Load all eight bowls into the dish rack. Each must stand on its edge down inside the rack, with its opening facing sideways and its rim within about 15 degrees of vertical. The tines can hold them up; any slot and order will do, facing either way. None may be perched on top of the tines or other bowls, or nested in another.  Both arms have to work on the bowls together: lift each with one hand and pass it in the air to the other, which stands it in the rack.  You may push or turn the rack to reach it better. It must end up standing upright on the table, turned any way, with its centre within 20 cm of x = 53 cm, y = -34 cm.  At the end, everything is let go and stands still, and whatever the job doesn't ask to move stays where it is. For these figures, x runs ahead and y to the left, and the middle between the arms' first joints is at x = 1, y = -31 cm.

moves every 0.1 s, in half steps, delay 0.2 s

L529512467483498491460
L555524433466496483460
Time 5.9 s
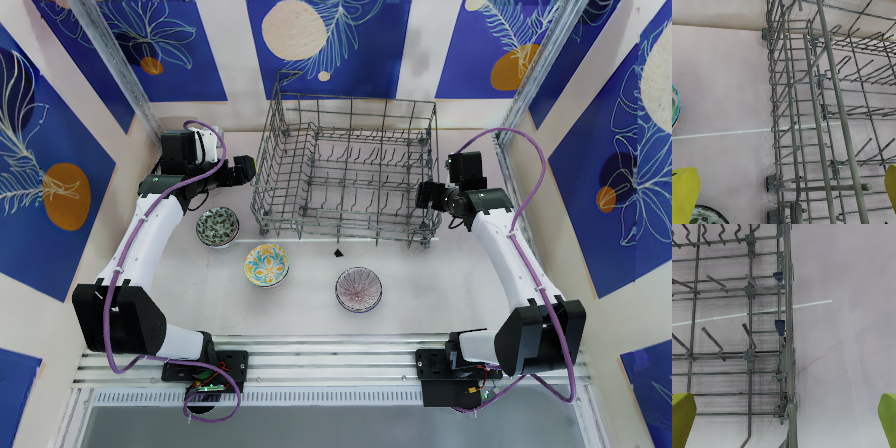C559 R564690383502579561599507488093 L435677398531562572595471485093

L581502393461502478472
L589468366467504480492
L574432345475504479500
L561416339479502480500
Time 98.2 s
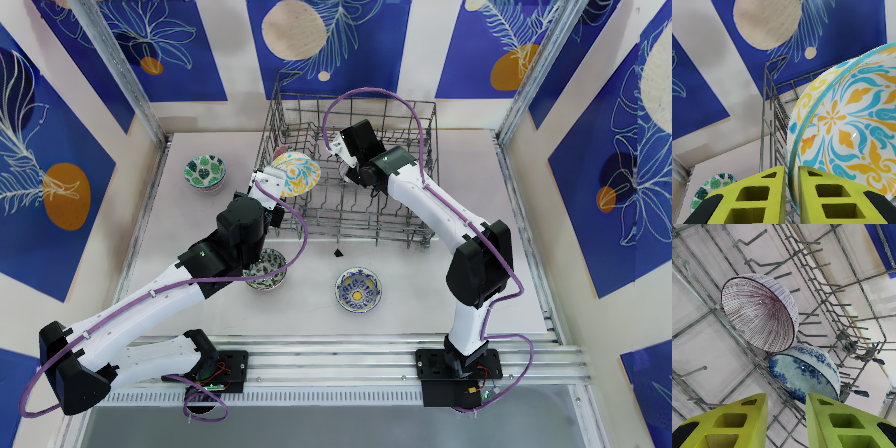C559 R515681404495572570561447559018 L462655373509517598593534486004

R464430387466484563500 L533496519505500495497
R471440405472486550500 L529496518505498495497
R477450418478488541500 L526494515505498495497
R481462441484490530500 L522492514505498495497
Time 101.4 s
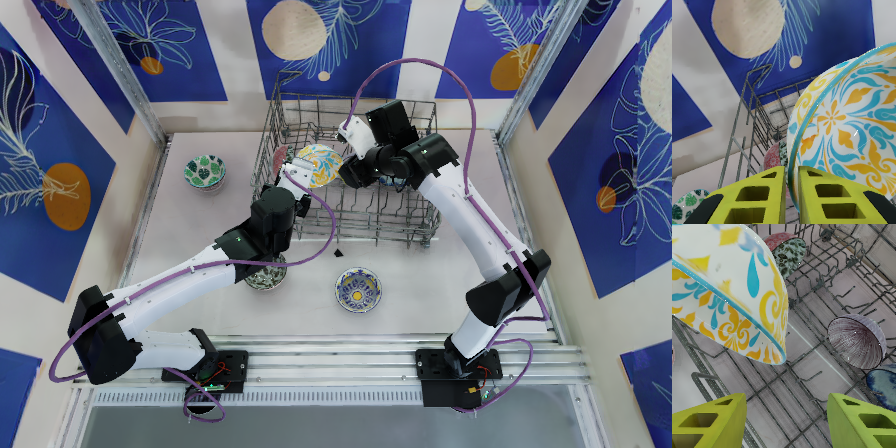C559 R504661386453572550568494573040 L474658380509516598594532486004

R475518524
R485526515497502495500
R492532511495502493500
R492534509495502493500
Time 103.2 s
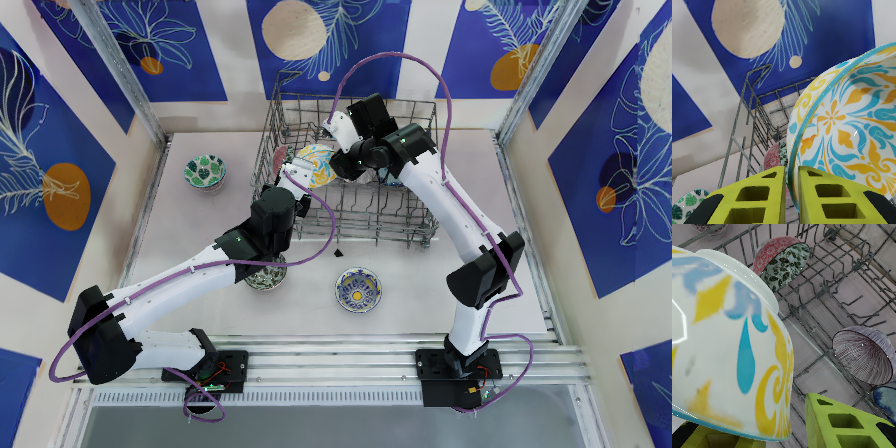C559 R499664391455574549568493573012 L474658380509515598594532486004

R502498500500500502495 L498504500
R500498500500500502495 L500504500
L500504500
L498504500
L498504500
L498504500
L500504500
L500504500
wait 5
R500496500
R500496500
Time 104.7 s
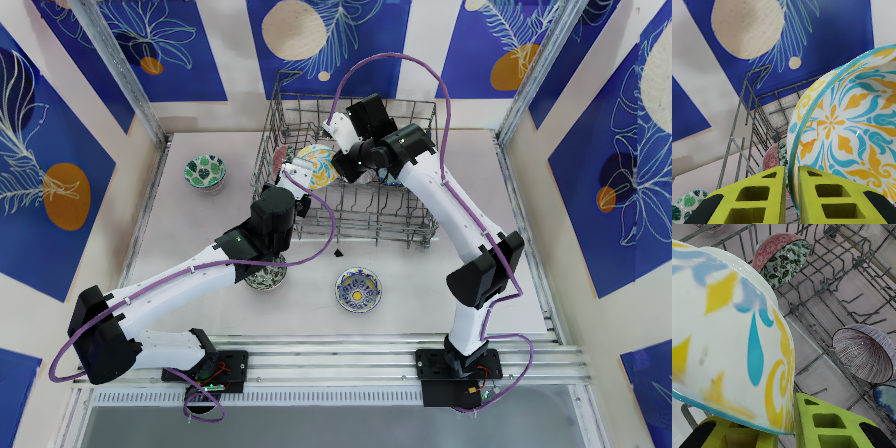C559 R499664390455575549568493573006 L474658380510515598594532486004

R500496500 L500502500498500502540
R498496500 L500502500498500502540
R498494500 L500502500498500502529
R498490502 L500506500
R500490502 L498508500
R500490502 L500508500
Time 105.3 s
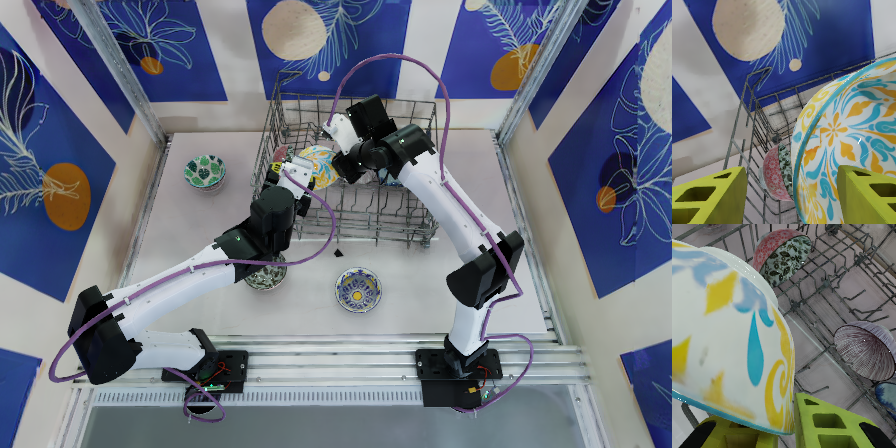C559 R499665390456575548568494573006 L475657380510515598594532486045

R498492502 L500504500
R498492502
R481480547517496505495 L489506471498496502500
R462470593531490508495 L479508441495494505500
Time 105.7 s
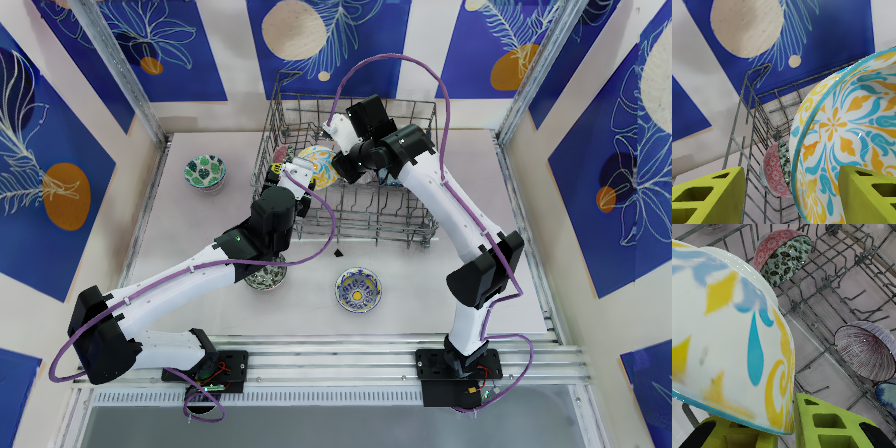C559 R499665390455575548568494573006 L474658380509516598593533486045

R464468613543488508495 L472520421487500506500
R477470620552488506495 L463532418481508504500
R498476595551488501495 L447566437469508504500
R503480580551488500495 L442596452460508507500
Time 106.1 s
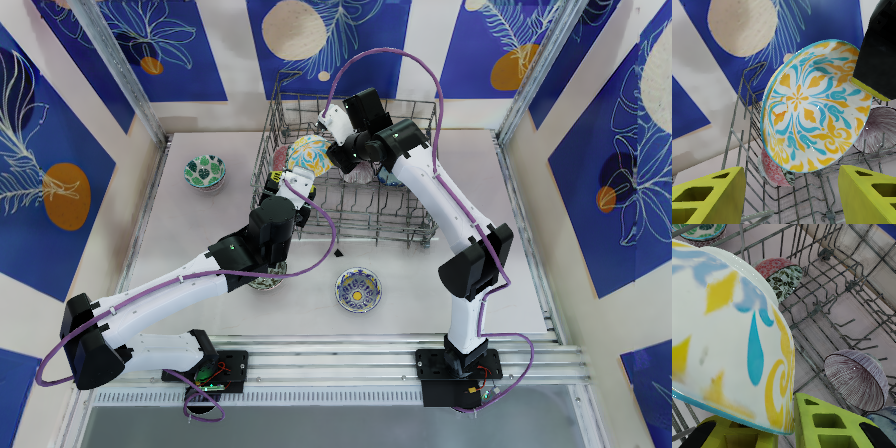C559 R496664401452568555566487574006 L473655371513519597593532482045

R506486562551488498495 L444630463446510506500
R513476551553490498495 L441650468435510502500
R519454540557490501495 L436664472425502496500
R524426535562492504495 L437670470420498491500
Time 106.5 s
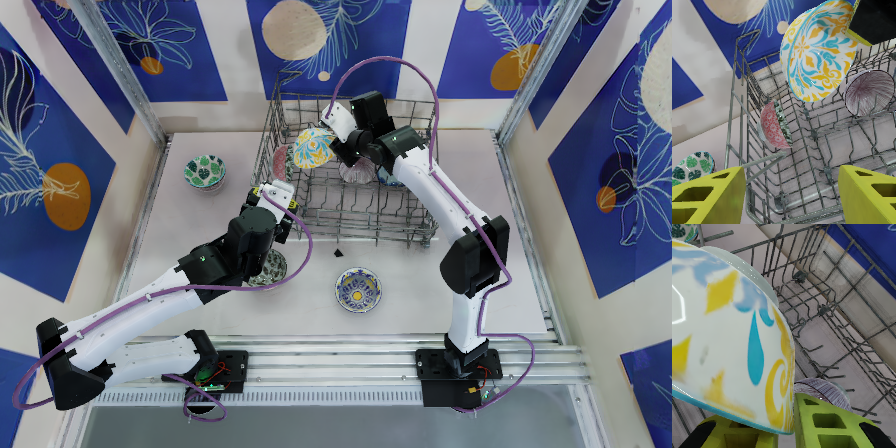C559 R497671410452563561563476574006 L465663365514533593592530476045

R527412530566494504495 L442668464419492485500
R528416524566494504495 L445666459419488478500
R529428518563496502495 L454656455417484474500
R532438514561496499495 L460650452418482470500
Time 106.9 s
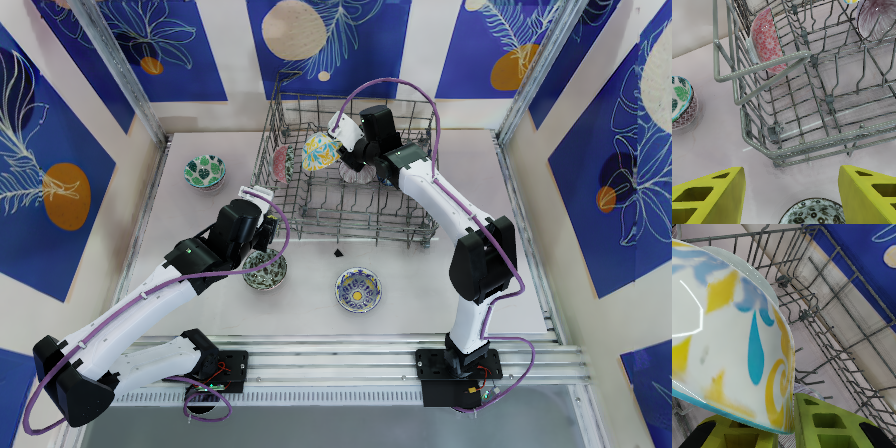C559 R502674413451551570559460571006 L452684364511564576596514474045

R533444508559498499495 L468636445421478467500
R536444505559498499495 L473626438424474463500
R537444499559500499495 L478612433426472461500
R537444497559502501495 L481602429426468460500
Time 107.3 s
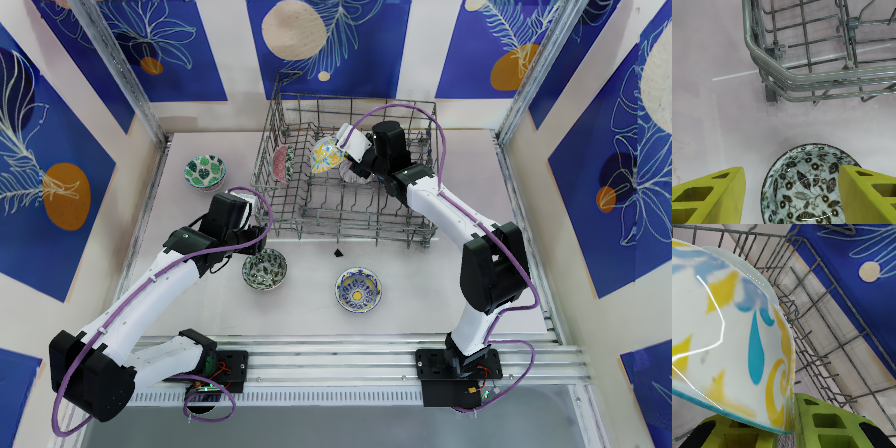C559 R506678413451543576556449565006 L444700361512583555599496484045

R534454492553502500495 L482588425430466460500
R534466490549502501495 L484578424433464459500
R528482491538504501495 L489564427442468464500
R523496494530504502495 L493552429449472468500
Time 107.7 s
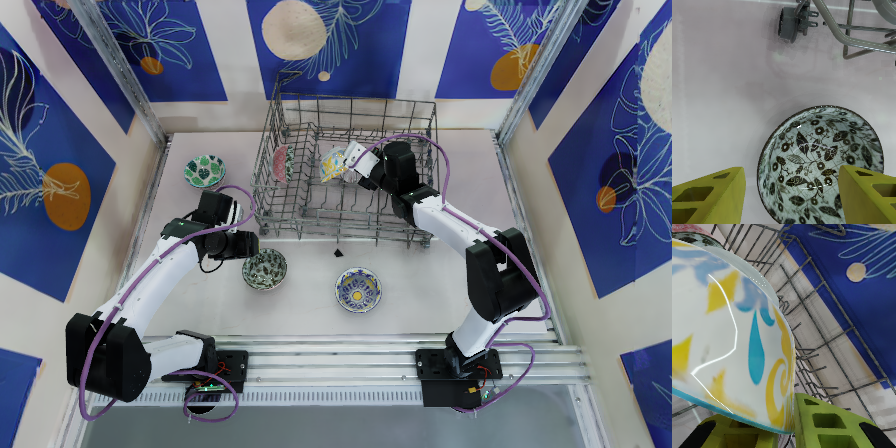C559 R511683410451534580553438558006 L438711356519593532597478506045

R515492499524504503495 L499540439460480476500
R511488504522504502495 L500534445467484481500
R508482510520504504495 L503530452472490485500
R508486510516504501495 L505528454474492487500
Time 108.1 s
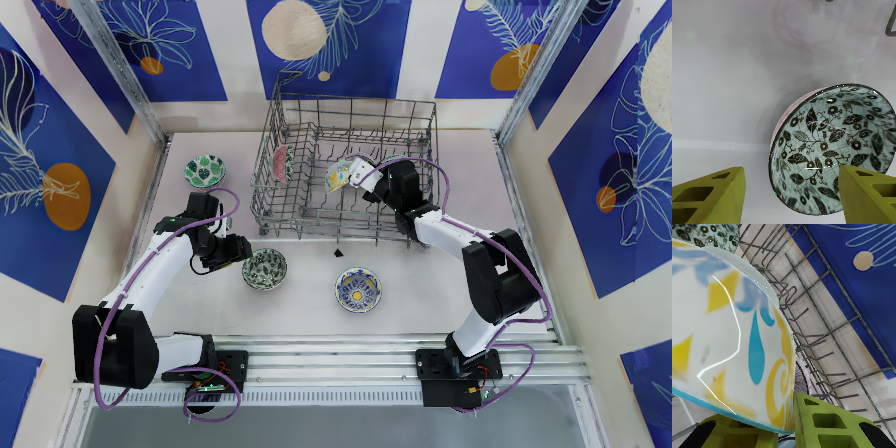C559 R514691407451531582552435556006 L435716352527594520592469524045

R508486512514504501495 L504528458478494490500
R508486512512504500495 L506526458479496492500
R508488512512504500495 L506526460479496492500
R508488512512504500495 L506526460481496492500
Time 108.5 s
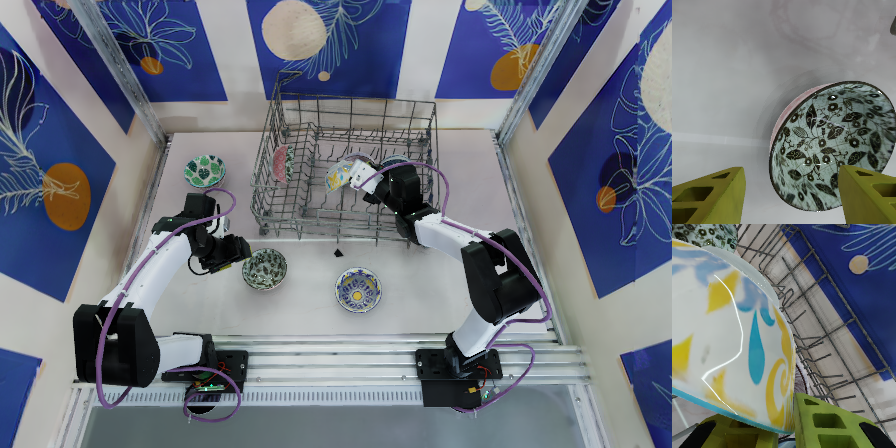C559 R514691407451529582552434554006 L435716351529594519590467527045

R508490512510504500495 L504520468483498493500
R508490510510504500495 L504512480489498496500
R506492509508504500495 L501504492
R505496507506504499495 L501502496
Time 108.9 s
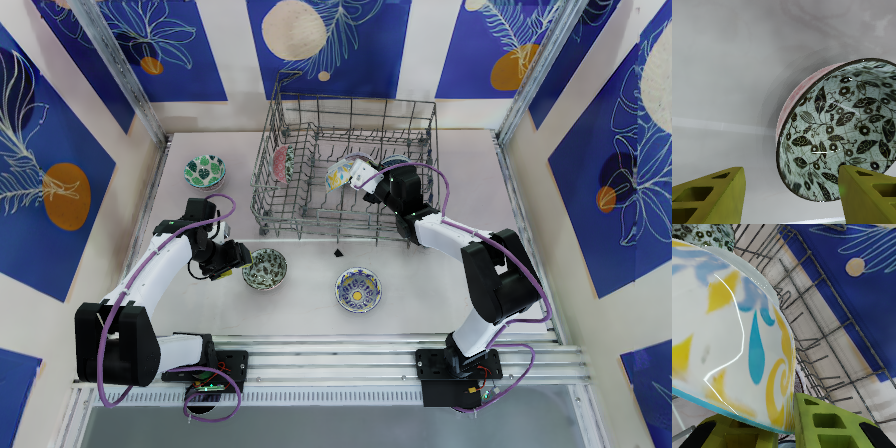C559 R514690408451527583553433553006 L436719347531594512589467532045

R503498505
R504498503
hold
hold
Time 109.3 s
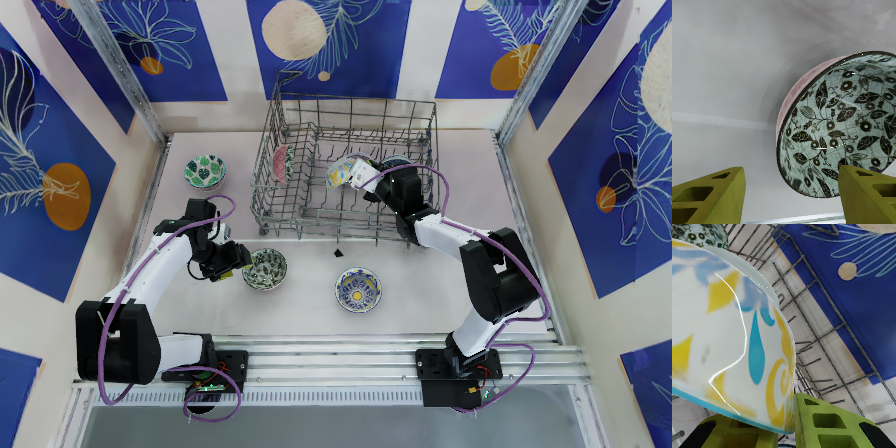C559 R515689408452524584553432550006 L436719346532594511589466532045

hold
hold
hold
R506526499501496496495 L499512508508500500500
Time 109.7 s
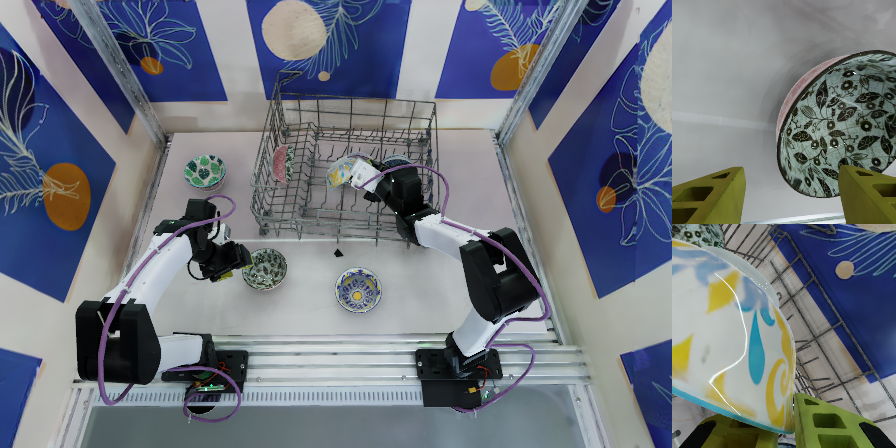C559 R515689409452524584553432550006 L436719346532594511589466532045

R515552499501494494495 L497526516515498499500
R517588495491496482495 L502536513512498500500
R512606490483498472495 L508534520513500498500
R489568494488496475495 L512522525513502498500
R480534500494496480495 L512518523510502500500
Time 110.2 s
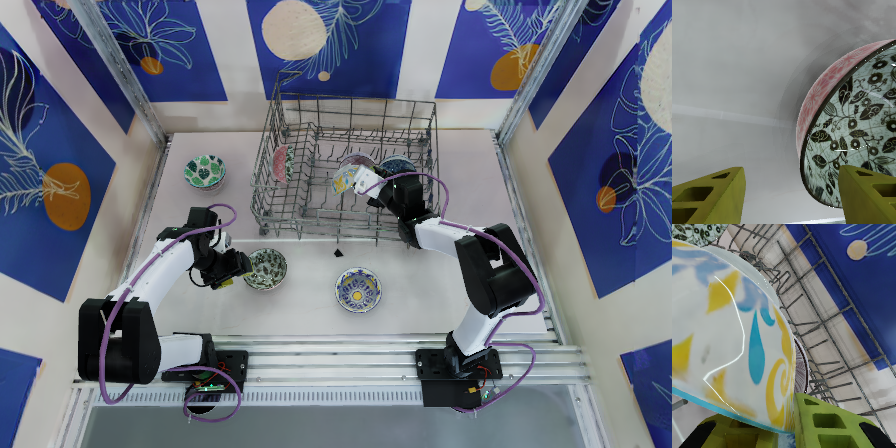C559 R518698409455529584550430551006 L435725343532594508588467534045

R475514501496496487495 L513514519508502500500
R471504503498494491495 L513510515506504499500
R477500502497496493495 L510506514506504499500
R481498503497496495495 L507502516506504499500
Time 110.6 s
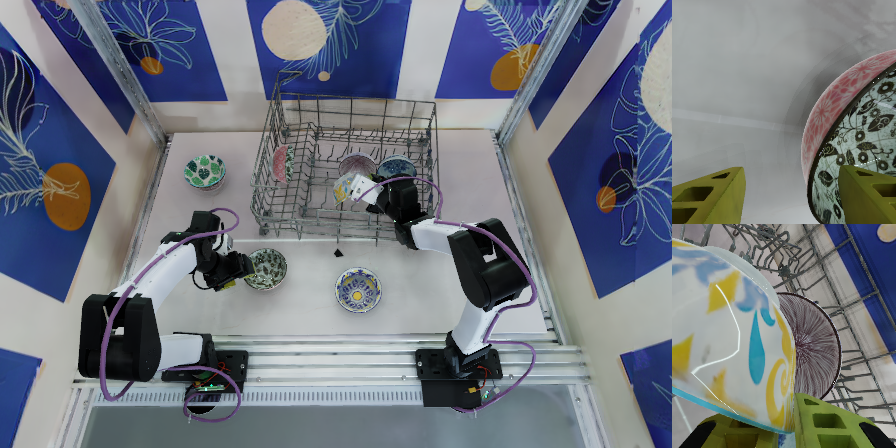C559 R518705409457534583544427553006 L436729344532594510588467534045

R483496503 L507500516508504500500
R485496501 L508500514506502499500
R485496501 L508500514506502499500
R484496501 L506498511506502501500
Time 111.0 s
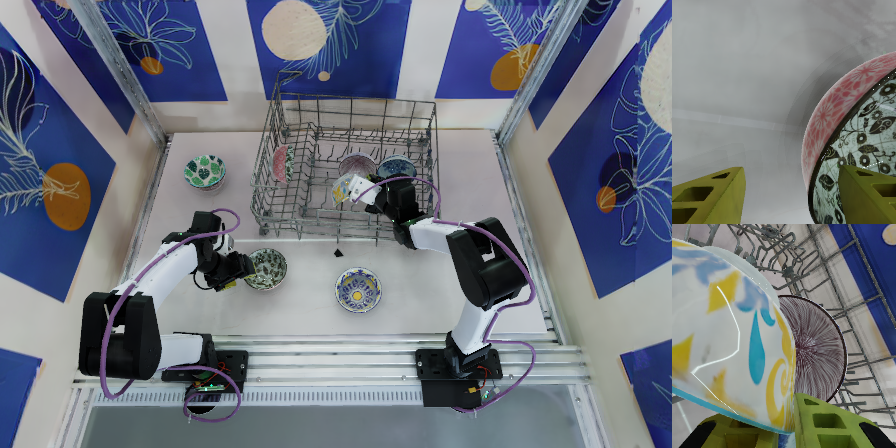C559 R517705409457535583542427553006 L436729344532594510588467534045

R485496501 L505500507
R490498500 L501500504
R496500499
hold
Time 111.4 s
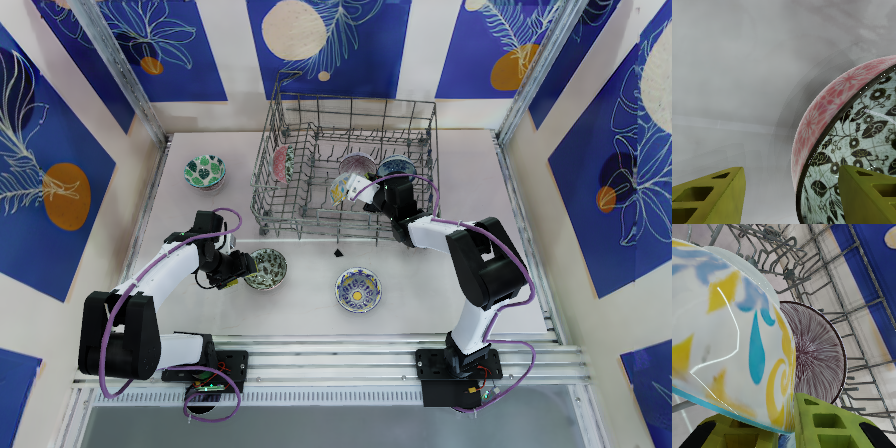C559 R516704409457536582541427554006 L437729345532594512588466532045

hold
hold
hold
hold
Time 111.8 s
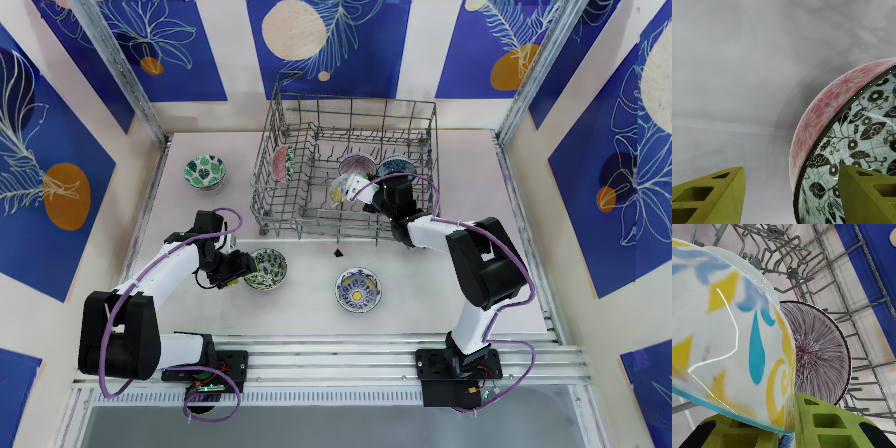C559 R515705409457537582541427555006 L437729346532594512588466532045

hold
R504510499496502491495 L498500500500500500460
R509522498490506480495 L498500500500500500460
R504522499489506473495 L498500500500500500475
R502520498489506471495 L500498500500500500495
R502518500489506471495
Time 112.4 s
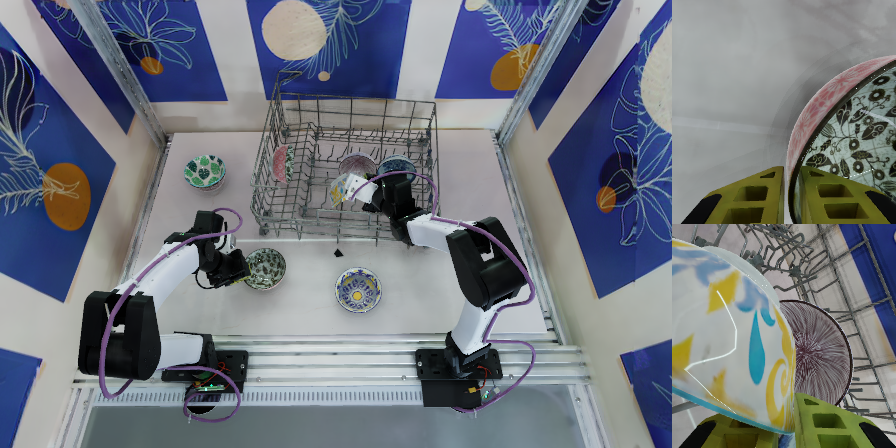C559 R515705409458540582538426556006 L437729346532594512588466532005

R504520501490506470495
R506520499490506470495
R506520499490506470495
R504518499490506470495
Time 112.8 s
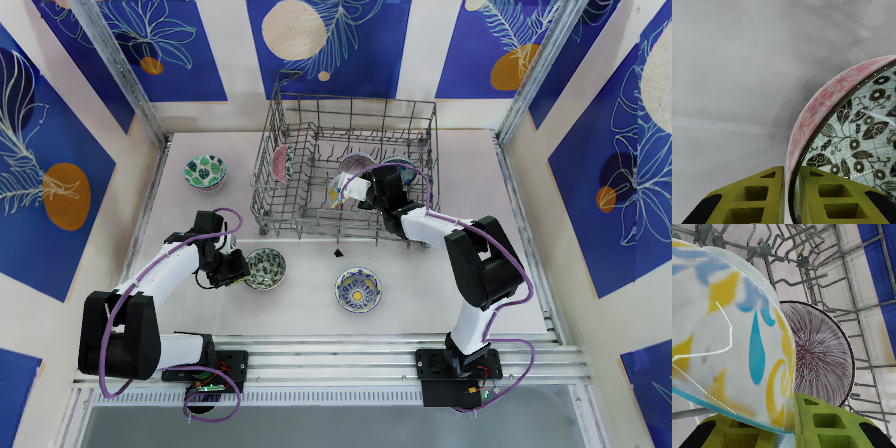C559 R513705410464547581530424557006 L437729345532594512588466532005

R502514500491506472495
R500508502494504478495
R496502501497504485495
R496504499496502487495
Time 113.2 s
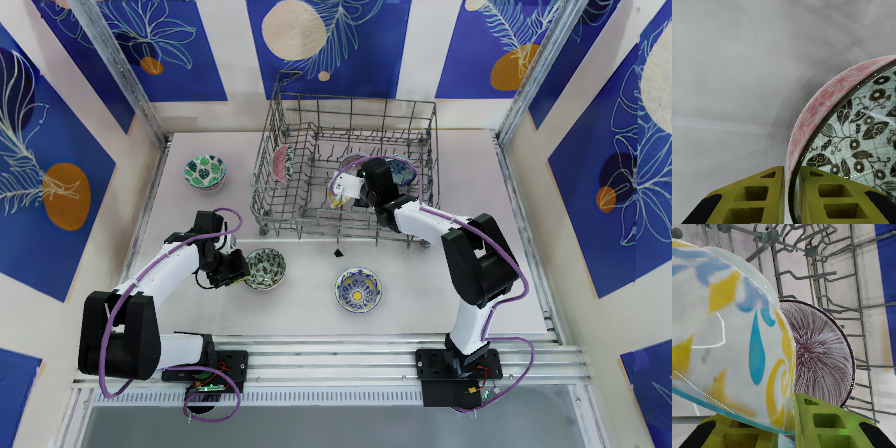C559 R512705411472553580521422559006 L437729345532594512588466532005

R496504497496502489495
R496504499497500493495
R494502499
R494502499
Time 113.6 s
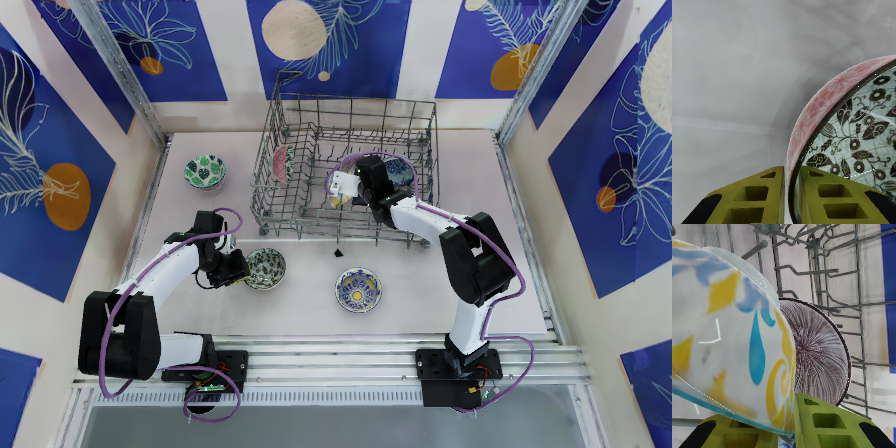C559 R512704412476555580518421559006 L437729345532594512588466532005

R494502497
R494502497
R494502497
R494502497
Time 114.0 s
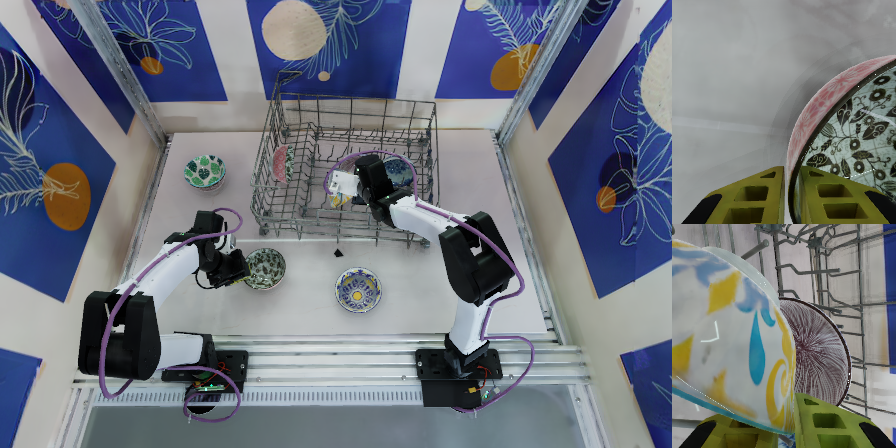C559 R511705412477556580517422560006 L437729345532594512588466532005

R494502497
R496502497
R496502497
R496502497
R496502497
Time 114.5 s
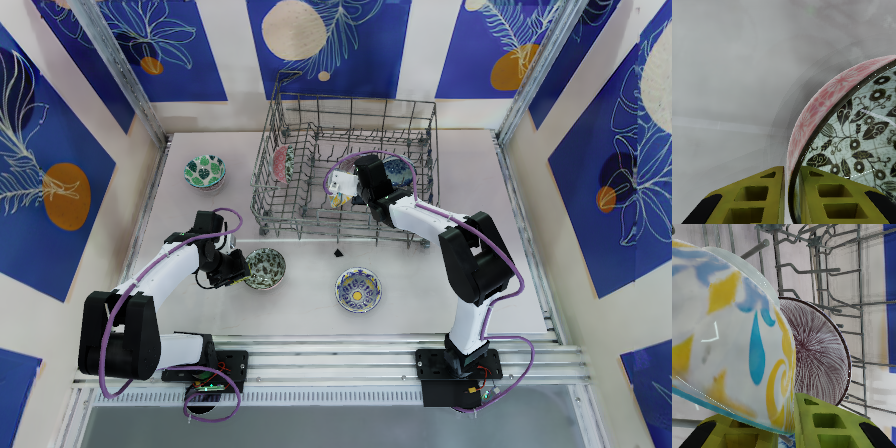C559 R511705412477556580517421560006 L437729345532594512588466532005

R496502499
R496502499
hold
hold
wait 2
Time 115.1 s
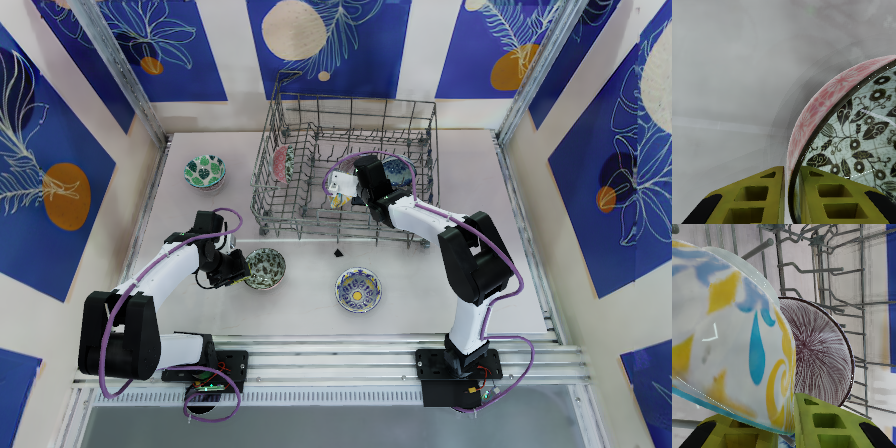C559 R511705412478556580516421560006 L437729345532594512588466532005

R500496502500500500525 L499482485494500501496
R504496503500500500525 L498464469485500501496
R506498503500500500518 L494432477489502506496
R516512499 L490412486497504507496
R536516484493504495500 L495382515514510513496
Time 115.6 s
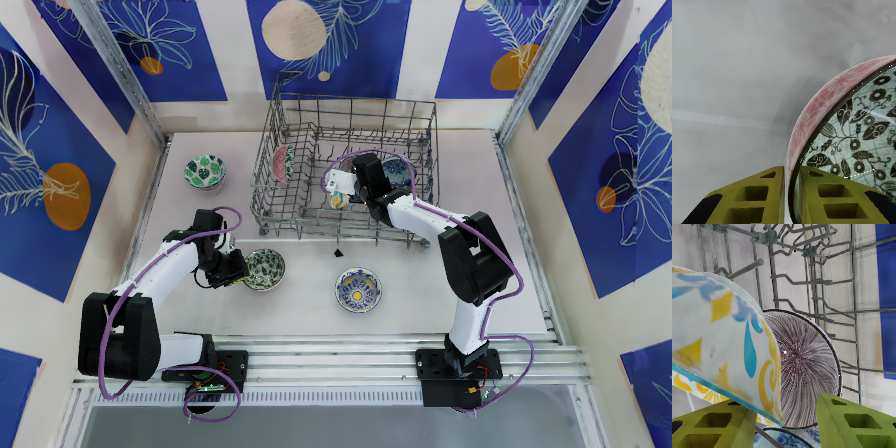C559 R509702412475554580517421558030 L437726344531595509589467533005

R552512473493502493500 L502362533527516517496
R562506465491504492500 L510346545539522522496
R571500459488504490500 L511342549547526523496
R570488464488506490500 L509340547552524526496
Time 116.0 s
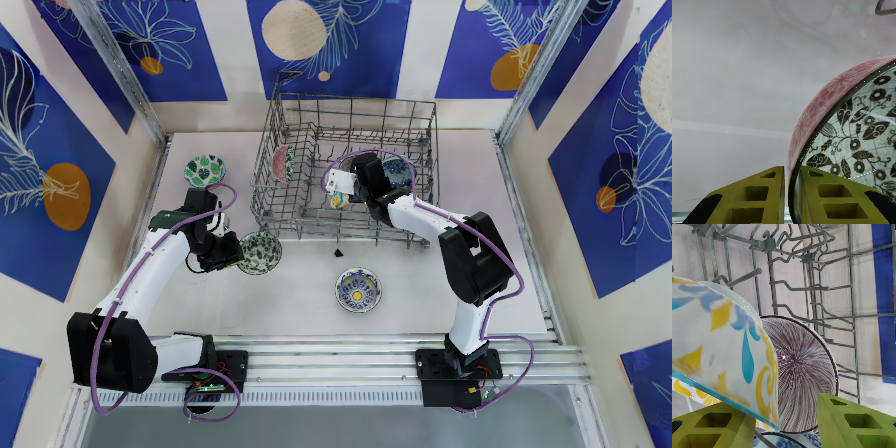C559 R509702412473554580517421559030 L437706350527595518591469526005

R568488464486508489500 L509336549558524529496
R559480458481512503500 L516328556569522531496
R552466453477516516500 L518318567579520533496
R538440448477520534500 L528320579587514533496
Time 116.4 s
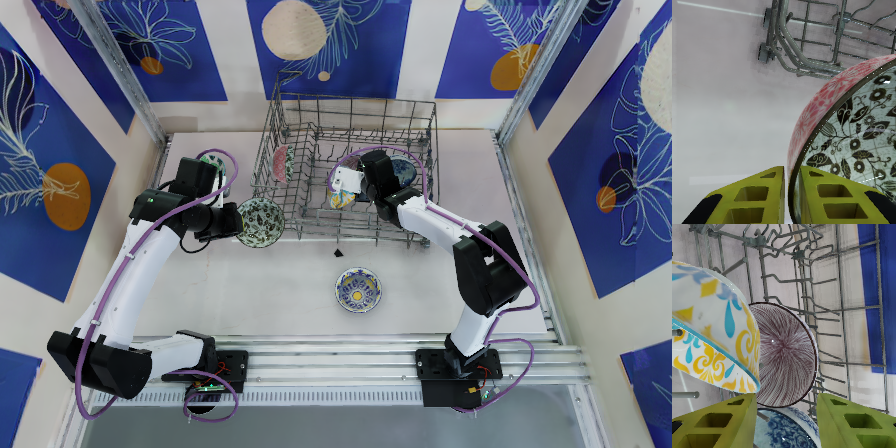C559 R512696408473554580518421559030 L441679358521589541596474506005

R525418446479524547500 L534316590594508530496
R513422441477526555500 L546350598589502527496
R507438440473526558500 L556376604581498522496
R498460435469522557500 L558418603570492519496
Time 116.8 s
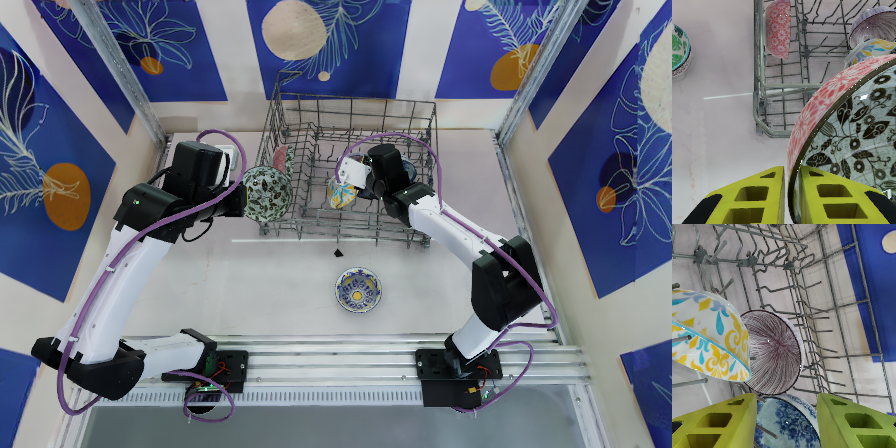C559 R513684403468553579534429562030 L448656364517572567598490486005

R493472431465520556500 L557444598562488516496
R493472431463520556500 L551472587556484515496
R497470432461520556500 L546490580552482514496
R499466433464518552500 L542502569548480513496
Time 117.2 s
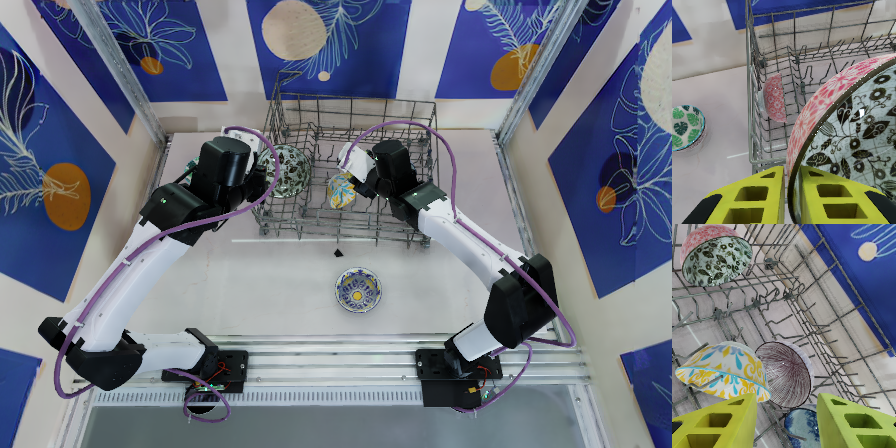C559 R509673395458549577558449564030 L458649374512555583598506481005

R502466433464518550500 L539506560549480511496
R506470438467514543500 L536508546545480509496
R509474443471512537500 L534508533541482508496
R515482454475510526500 L533496520538484505496
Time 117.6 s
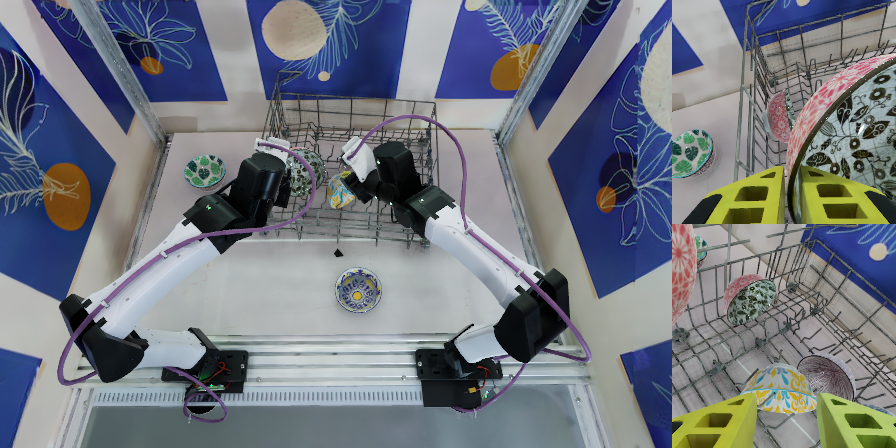C559 R505666387449546573572476565030 L465658380504545589596521485005

R516486460480508519500 L530484512534486502496
R520494471484508511500 L525470509529488495496
R521500475487506506500 L519462508526490493496
R524508482490506500500 L510466512522490490496
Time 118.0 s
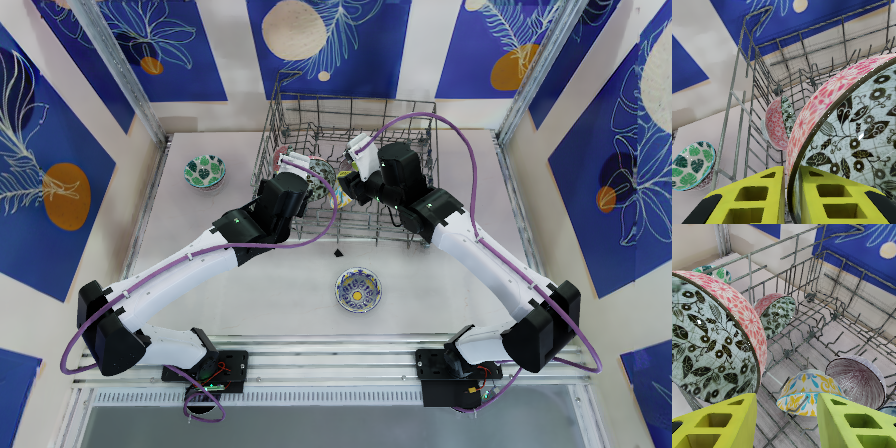C559 R503660381443543570576494565030 L472663380500537593594531487005

R523510484492506499500 L504472513520490492496
R523510486493506497500 L501478515518490491496
R525510486494506497500 L502480513516490493496
R525512488495506495500 L502482513514490492496
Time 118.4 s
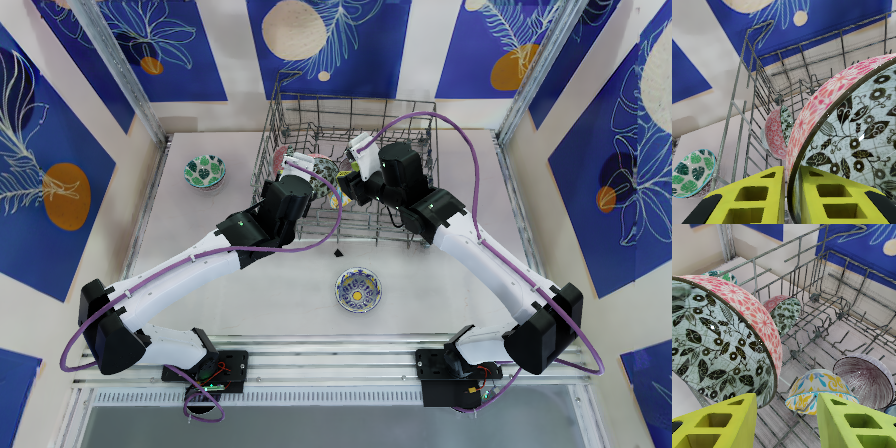C559 R503659380442543570576497565030 L473661380500534594594531489005

R527510489495506495500 L502484513514490492496
R524512492495506495500 L504484511514492492496
R519518497495504495500 L504484509512496492496
R514520503495504495500 L505482507510498492496
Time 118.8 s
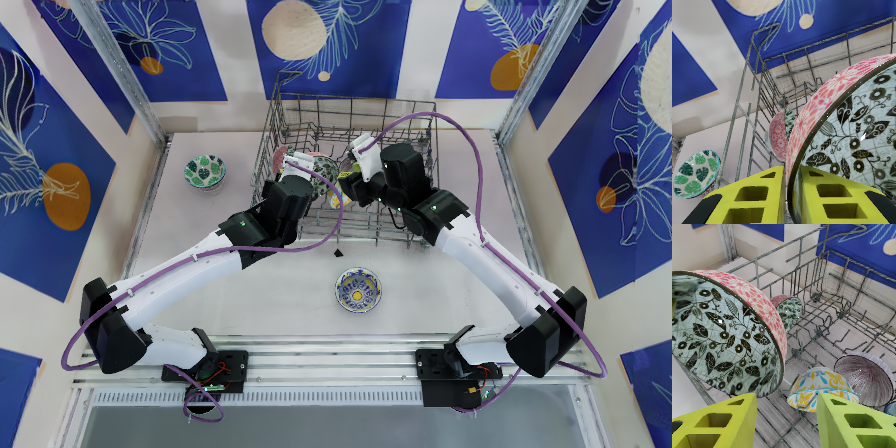C559 R504658379442543569576497565030 L472661381497531595594532492005

R509520504497504495500 L503484505508500491496
R506518503 L504488503503500494496
R505514505 L502496500
R503506505
